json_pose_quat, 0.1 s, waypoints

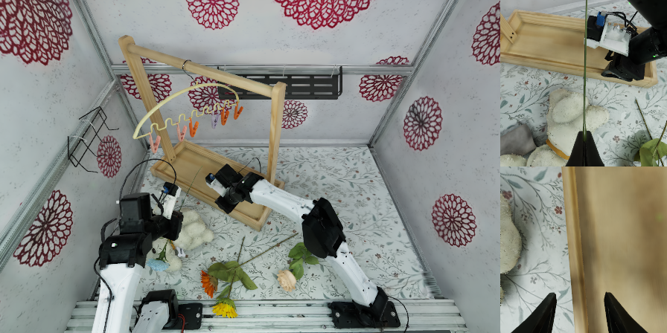R 373 148 85, 31 37 -88, 81 -58 4, 50. L 234 272 232, 68 -26 -69, -34 -94 1, 1. Camera -122 59 891, 64 -1 -77, -1 -100 0
{"right": {"position": [0.373, 0.148, 0.085], "rotation": [0.095, -0.859, -0.447, -0.229], "gripper": 0.050}, "left": {"position": [0.234, 0.272, 0.232], "rotation": [0.074, 0.904, -0.157, 0.390], "gripper": 0.001}}

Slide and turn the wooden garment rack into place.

{"right": {"position": [0.383, 0.172, 0.102], "rotation": [0.142, -0.828, -0.484, -0.243]}, "left": {"position": [0.234, 0.272, 0.233], "rotation": [0.075, 0.904, -0.156, 0.390], "gripper": 0.000}}
